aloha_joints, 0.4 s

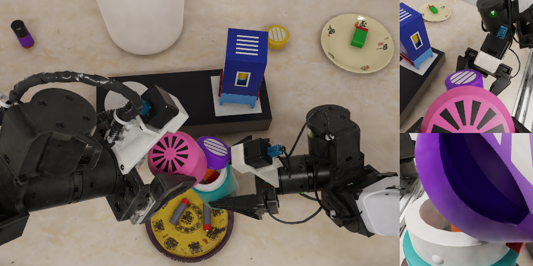R joints 26 89 23 34 -62 -28, 206 -42 121, -2 97 -24, 100 1 -1, 66. L joints -50 62 53 -26 13 1, 192 23 249, 35 -75 -57, -87 -49 11, 66. Camera 3 -2 745, 41 -2 -91, -1 -100 2
[-0.866, 1.083, 0.920, -0.461, 0.221, 0.014, 0.70, 0.449, 1.548, 0.400, 0.586, -1.082, -0.489, 0.70]

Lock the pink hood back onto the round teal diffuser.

[-0.862, 1.059, 0.932, -0.484, 0.221, 0.016, 0.27, 0.449, 1.548, 0.400, 0.587, -1.074, -0.483, 0.26]
